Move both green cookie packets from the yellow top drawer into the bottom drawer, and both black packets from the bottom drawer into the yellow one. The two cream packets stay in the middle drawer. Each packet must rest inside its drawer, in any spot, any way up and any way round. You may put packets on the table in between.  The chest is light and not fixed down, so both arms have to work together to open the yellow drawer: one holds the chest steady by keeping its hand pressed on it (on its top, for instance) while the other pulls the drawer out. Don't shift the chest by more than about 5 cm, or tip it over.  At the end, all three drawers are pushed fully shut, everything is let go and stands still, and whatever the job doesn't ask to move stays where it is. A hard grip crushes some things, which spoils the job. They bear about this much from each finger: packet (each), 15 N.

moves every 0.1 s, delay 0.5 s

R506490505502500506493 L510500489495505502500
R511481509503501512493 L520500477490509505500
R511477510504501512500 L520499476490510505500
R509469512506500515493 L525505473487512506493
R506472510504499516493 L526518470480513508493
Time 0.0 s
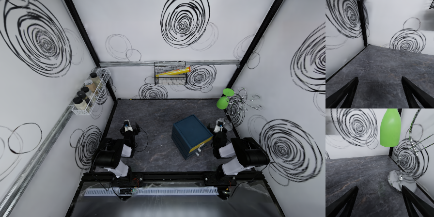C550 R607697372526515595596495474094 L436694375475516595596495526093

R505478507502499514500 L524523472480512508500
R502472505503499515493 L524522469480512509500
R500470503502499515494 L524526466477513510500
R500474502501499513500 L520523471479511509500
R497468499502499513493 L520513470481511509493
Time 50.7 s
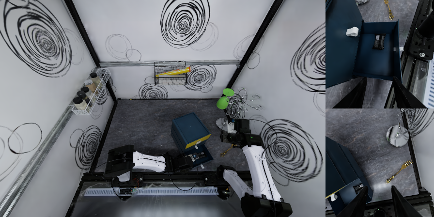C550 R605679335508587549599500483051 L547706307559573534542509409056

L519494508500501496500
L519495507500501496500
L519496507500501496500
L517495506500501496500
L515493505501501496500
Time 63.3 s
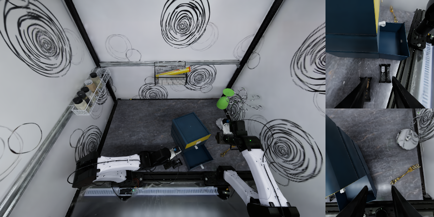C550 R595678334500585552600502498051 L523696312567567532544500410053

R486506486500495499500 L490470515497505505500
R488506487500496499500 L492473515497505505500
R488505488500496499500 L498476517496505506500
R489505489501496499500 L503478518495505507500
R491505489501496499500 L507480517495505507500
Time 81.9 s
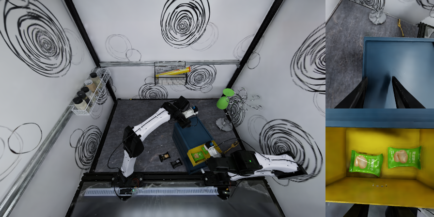C550 R569682298480592535592506539040 L547668357557581512534490406053

R492481498506496497506 L499508509506496502500
R489475499506497498500 L498510510506495503500
R488469502506494499496 L498510510505495503500
R488466503507490499500 L498509509504495503500
R488469505507482499490 L498509509503496503500
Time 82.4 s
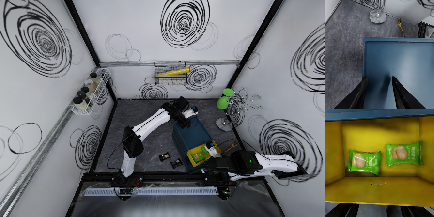C550 R570683296481593532593506537076 L547669357557581513534491406053

R490474507507476498493 L498509509503496503500
R493484510506471497492 L498509509502496503500
R494490509504468497495 L498509509502496503500
R493494506502465497493 L498509509502496503500
R489494504501462498495 L498509509502496503500
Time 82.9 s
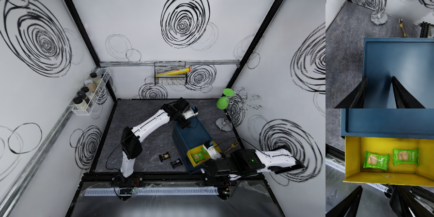C550 R565673294479592533590505543074 L547669357558580516535494406053

R486494503501461499494 L498509509502496503500
R484493502501460500500 L498509509502496503500
R483493502501459500494 L498509509502496503500
R483493502502459500495 L498509509502496503500
R484494503503459499494 L498509509502496503500
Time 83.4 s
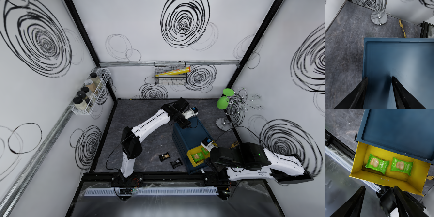C550 R566668299475592529577501564062 L547669357557580516535494406053

R485495504503460499500 L498509509502496503500
R487495504504461499495 L498509509502496503500
R489496505505462498500 L498509509503496503500
R491497504506463497495 L498509509502496503500
R493497504507464496500 L498509509502496503500
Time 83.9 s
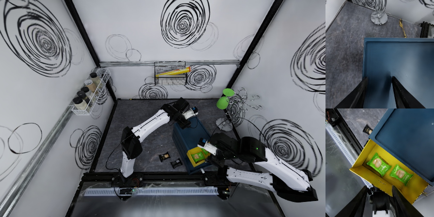C550 R565668301471594517550499586053 L547669357557580516535494406053

R494498505507465496495 L498509509502496503500
R495498505508466495500 L498509509502496503500
R495499506508467495495 L498509509502496503500
R496499506508467494500 L498509509502496503500
R497499505506475496500 L498509509502496503500
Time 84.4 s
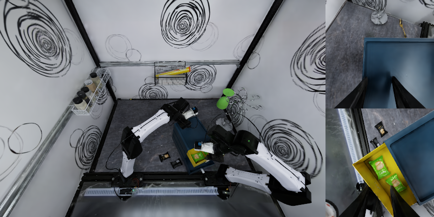C550 R563668305472596509514495599045 L547669357557580516535494406053

R498498504505483498500 L498509509502496503500
R498498502503490499500 L498509509502496503500
R499497502503493500500 L498509509502496503500
R499497502502495500500 L498509509502496503500
R498497501502495500500 L498509509502496503500
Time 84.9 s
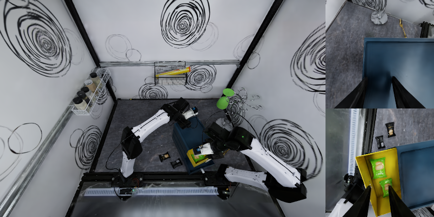C550 R562668307476597506479489597039 L547669357557580516535494406053

R498498501501497500500 L498509509502496503500
L498509509502496503500
L498509509502496503500
L498509509502496503500
L498509509502496503500
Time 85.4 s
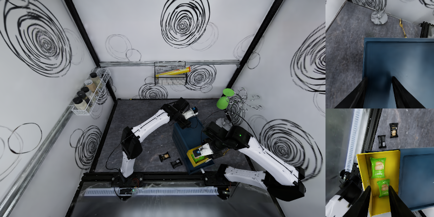C550 R562668308478597506469487594039 L547669357557580516535494407053

L498509509502496503500
L498509509502496503500
R501507502499499499505 L498509509502496503500
R501514503497498498505 L498509509502496503500
R501520503496497497510 L498509509502496503500
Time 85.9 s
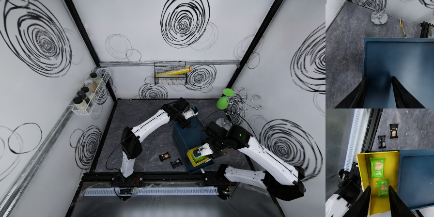C550 R561668308478597506467487594039 L547669357557580516535494407053

R501524502495497496507 L498509509502496503500
R500524501494497496510 L498509509502496503500
R499522500494498497507 L498509509502496503500
R498517499495499499500 L498509509502496503500
R498511497497499500506 L498509509502496503500
R498507497497500501506 L498509509502496503500
R500506495497500501510 L498509509502496503500
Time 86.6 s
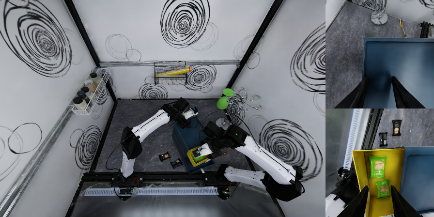C550 R562672309481598503465490593051 L547669357557580516535494407053

R500506494498500501507 L498509509502496503500
R500506494498500501510 L498509509502496503500
R500506494499500500507 L498509509502496503500
R501506495499501500511 L498509509502496503500
R501506495499501500507 L498509509502496503500
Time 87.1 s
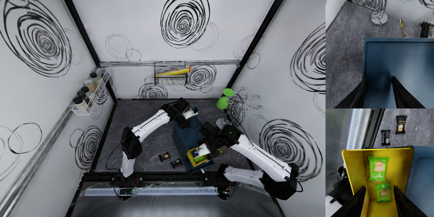C550 R562675310484599500464494593062 L547669357557580516535494407053

R501506495499501500510 L498509509502496503500
R501506495500501500507 L498509509502496503500
R501507495500501500511 L498509509502496503500
R501507495500502500507 L498509509502496503500
R501507496 L498509509502496503500
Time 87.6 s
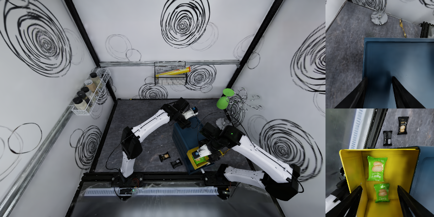C550 R563675308483599499463495593078 L547669357557580516535494407053

R501506498 L498509509502496503500
R501506498 L498509509502496503500
R501506498 L498509509502496503500
R501506498 L498509509502496503500
R501506498 L498509509502496503500
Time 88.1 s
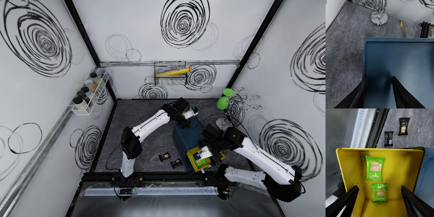C550 R563675306483598500463494593092 L547669357557580516535494407053

R501506498 L498509509502496503500
R501504498 L498509509502496503500
R500502499 L498509509502496503500
L498509509502496503500
L498509509502496503500
L498509509502496503500
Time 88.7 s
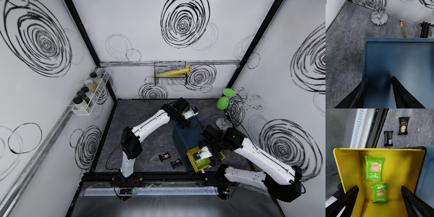C550 R564676306483599500464494593092 L547669357557580516535494407053

L498509509502496503500
L498509509502496503500
L498509509502496503500
R496503494499501496495 L498509509502496503500
R491505489499502492495 L498509509502496503500
R489509486500505489495 L498509509502496503500
R491512489500509487495 L498509509502496503500
R495514494501510490495 L498509509502496503500
R499515498501509494495 L498509509502496503500
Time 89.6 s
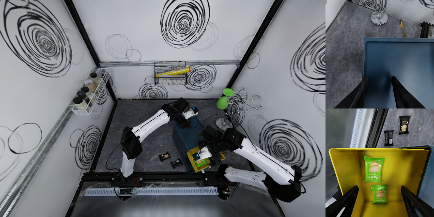C550 R563677306483599500465494593092 L547669357557580516535494407053

R502514500501507497495 L498509509502496503500
R502512501501504499495 L498509509502496503500
R500509501501502500495 L498509509502496503500
R500508501501501501495 L498509509502497503500
R500505501501501501495 L498509509502496503500
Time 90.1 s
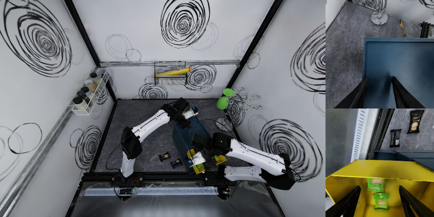C550 R559681300496600499465500594082 L547669357557580516535494407053

R500505501501500501495 L498509509502496503500
R499506501501500501495 L498509509502496503500
R499506500501500501495 L498509509502496503500
R499505500500500500495 L498509509502497503500
R500505499499500499495 L498509509502496503500
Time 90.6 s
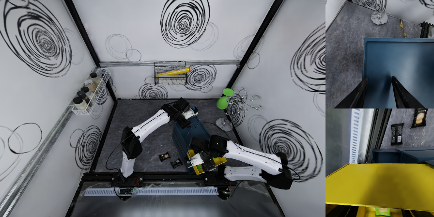C550 R560686300499600499469500595074 L547669357557580516535494407053

R500505498498500499495 L498509509502496503500
R500505497498500499495 L498509509502496503500
R501504496497500499495 L498509509502497503500
R501504496497499499495 L498509509502497503500
R501504495496499499495 L498509509502496503500
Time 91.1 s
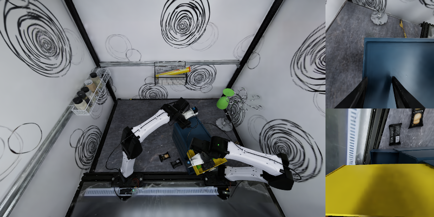C550 R559687301497600502470497595065 L547669357557580516535494407053

R501504495496499499500 L498509509502496503500
R502504494496499499500 L498509509502496503500
R502504494496499499500 L498509509502497503500
R502504494496499499500 L498509509502497503500
R502504494496499498500 L498509509502496503500
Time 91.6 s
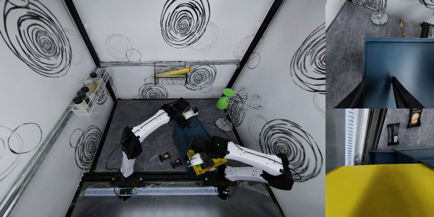C550 R559687302497600504470495595057 L547669357557580516535494407053

R502504494496499498500 L498509509502497503500
R501502496497500499500 L498509509502497503500
R501500497499500500500 L498509509502496503500
R501500497499500500495 L498509509502497503500
R501501497499500500495 L498509509502497503500
R501501497498500499495 L498509509502496503500
R501501497498500499495 L498509509502496503500
R502501497498500499495 L498509509502497503500
R502501497498500499495 L498509509502497503500
R502501496498500499495 L498509509502497503500
R502501496498500499495 L498509509502496503500
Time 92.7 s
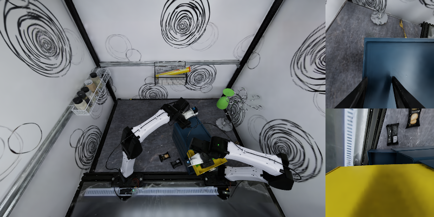C550 R559687302496600504470495595050 L547669357557580516535494407053

R503501496498500499495 L498509509502497503500
R503501497498500499495 L498509509502497503500
R503501497498500499495 L498509509502497503500
R503501497498500499495 L498509509502496503500
R503501497498500499508 L498509509502496503500
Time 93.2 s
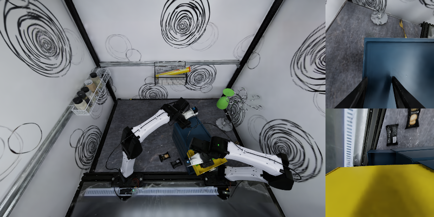C550 R559687302496600505470494595042 L547669357557580516535494407053

R503495497 L498498504502497503500
R502489498 L498486500502497503500
R501475500 L493469498502496503500
R499461505501500501500 L488453495503497501500
R493450511507500510500 L476449494505495497500
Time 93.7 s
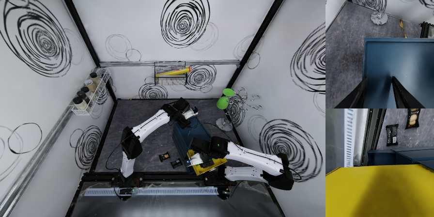C550 R558687302496600504471494595040 L547669357557580516535494407053

R491447514512500518500 L470447494508494491500
R494453514514500520500 L465446497511492486500
R494456514515500521500 L459444499513490484500
R492462514514500518500 L471443505515491483500
R491472515512500513500 L472446509516490484500
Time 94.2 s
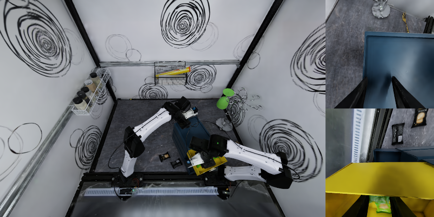C550 R559683300498600498470501595040 L543669356548586515539494408053

R492479515510500509500 L473450510516490484500
R492483515509501507500 L474451507517491483500
R492483515509501507500 L473449507519490482500
R492483514509501507500 L474447508520490481500
R492483514509501507500 L474449509520489482500
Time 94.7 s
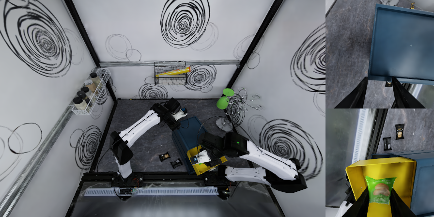C550 R559670300481598505471489595040 L525667353543588519549495413053

R493486513508501506500 L474453510520489483500
R495491511507501504500 L474457509520488484500
R497495508505501502500 L474459509519488485500
R498497504503500501500 L474460509520488485500
R499498502 L474461510520487486500
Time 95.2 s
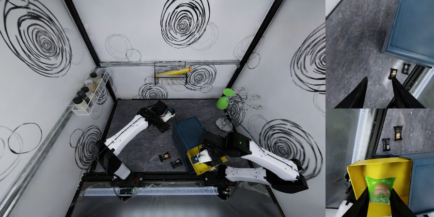C550 R558669300478597506471487595040 L506669352538588527563497422053

L474464509520487487500
L474465509520486488500
L474467509521486488500
L475468510521486489500
L475469510521486490500
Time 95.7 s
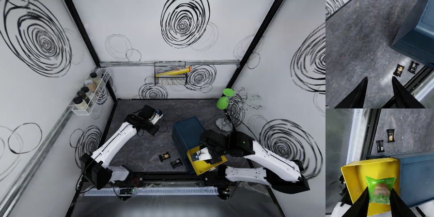C550 R557666303475596513472480594040 L489672350532588537576499435053

L474469511521485491500
L478469512521487491500
L478470512521486492500
L480470513521487492500
L482470513521488493500
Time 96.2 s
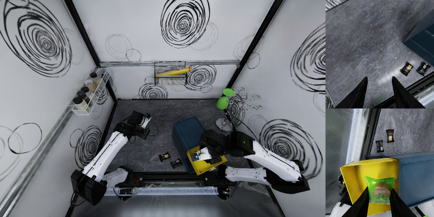C550 R557666304475596513472480594040 L472677347522587544588501453053

L490466516521491493500
L494465517522493494500
L496464518522494494500
L495465517521494495500
L496464518521495495500
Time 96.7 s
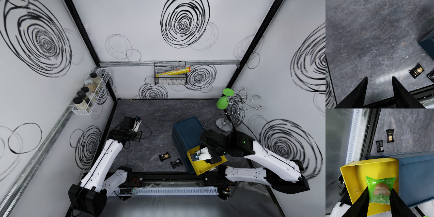C550 R557666304475596513472480594040 L458682344511587548596502473053

L497464519521496495500
L498465518521497495500
L499464519521497495500
L499464519522497496500
L500463520522498496500
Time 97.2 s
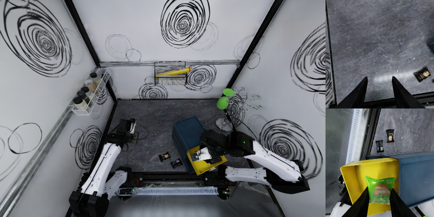C550 R557666304474596513472480594040 L451684342505587549599503485053

L502463520522499496500
L505461522522501496500
L506460522521501496500
L507460522521502496500
L507460523522502496500
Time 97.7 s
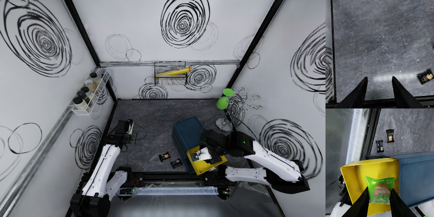C550 R557666304474596513472480594040 L448685341501587549600503491053

L507462522520502496500
L506467520517501496500
L505476517512501497500
L504486512508501498500
L503494506504501499500
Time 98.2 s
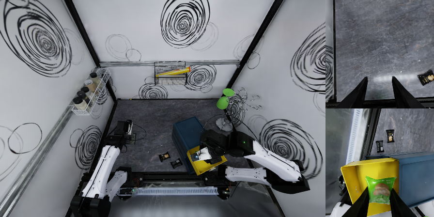C550 R557666304474596513472480594040 L447685341501586551600504493053

L502497503
hold
hold
hold
hold
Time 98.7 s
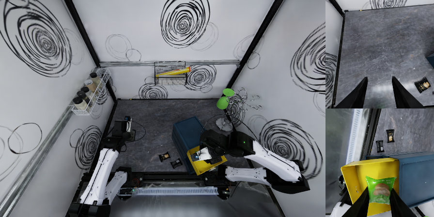C550 R557666304474596513472480594040 L448676346503577563600502493053

R485499504501500499500
R471497507502501498500
R460496511503501497500
R454498514503503496500
R454498516504504497500
R456496516505504498500
R457495516506504499500
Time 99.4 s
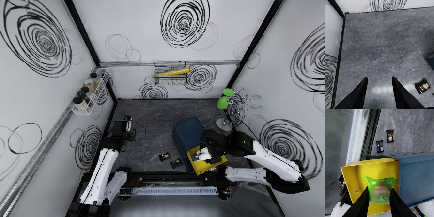C550 R555665304474596513472479594040 L448675347503577564600502493053

R457497516505504498500
R458500516505504497500
R460508518502503495500
R463516519500502493500
R467521519498501492500
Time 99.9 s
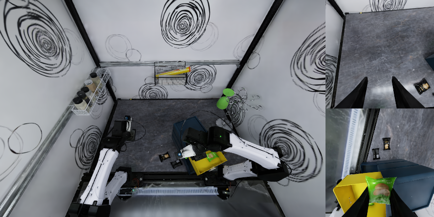C550 R538664307480597513469481593040 L448675347503576564600502493053

R473529519496500491500
R479534520494499491500
R483537519492498491500
R482538519491497493500
R481539519491497494500
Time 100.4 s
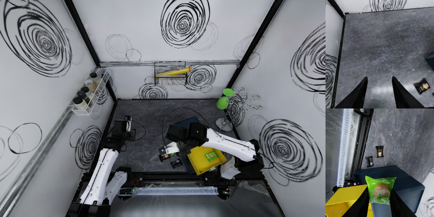C550 R520665313484598515469480593040 L448675347503576564600502493053

R481539519491497494500
R481538521493497496500
R480539523495497497500
R483537524496498498500
R482537526498498499500
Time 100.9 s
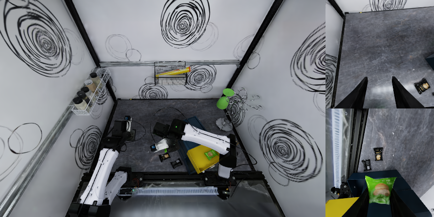C550 R512677320495600507467492594040 L448675347503577564600502493053

R482538527
R482538527
R485543523
R488547519498499499500
R492548514
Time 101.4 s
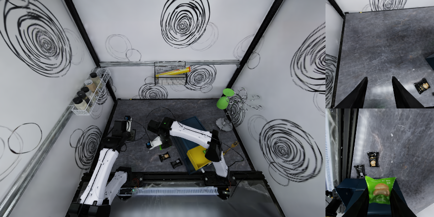C550 R505691329499600500465500594040 L448676347503577564600502493053

R496554508
R501559504498500497500
R503556501498500497500
R502552501
R501547502
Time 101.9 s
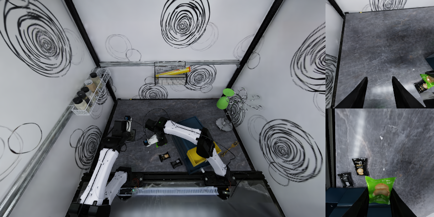C550 R498703338497600500464499593040 L448676347503577564600502493053

R502537501499500499514
R504528500498500498506
R505520499498500498507
R506517499498500497500
R508510498497500496500
